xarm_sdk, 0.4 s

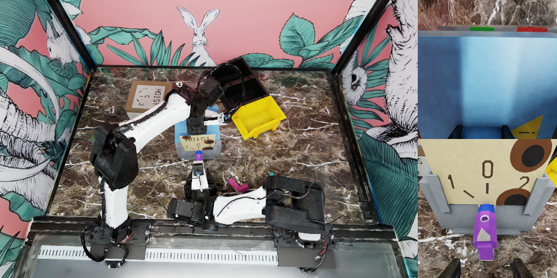R 194 45 78, 93 8 -36, 9 -100 1, 44. L 358 58 124, 29 2 -96, -96 -6 -29, 34. Camera -97 6 875, 47 1 -88, 2 -100 0
right.set_servo_cartesian([194.3, 44.5, 78.4, 177.9, -69.0, 7.2])
right.set_gripper_position(403)
left.set_servo_cartesian([358.1, 58.1, 124.5, -163.4, 0.1, -86.2])
left.set_gripper_position(308)

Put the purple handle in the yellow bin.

right.set_servo_cartesian([194.6, 46.8, 79.8, 180.2, -69.3, 4.6])
right.set_gripper_position(411)
left.set_servo_cartesian([369.3, 57.4, 133.3, -162.4, -0.5, -85.5])
left.set_gripper_position(0)
